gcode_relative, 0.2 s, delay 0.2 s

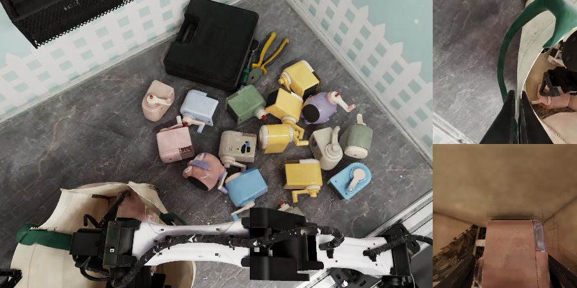R 169 175 62, -63 44 -65, -59 -81 3, 77. L 335 291 196, 15 -47 -87, -49 -80 35, 3. Camera 160 1 820, 29 -18 -94, -53 -85 0

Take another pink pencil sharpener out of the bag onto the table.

T1 G91 G1 X2.9 Y-0.5 Z5.0 A0.2 B-0.2 C0.0 S70.4
T2 G91 G1 X0.0 Y-0.2 Z0.3 A0.0 B0.0 C0.0 S0.0
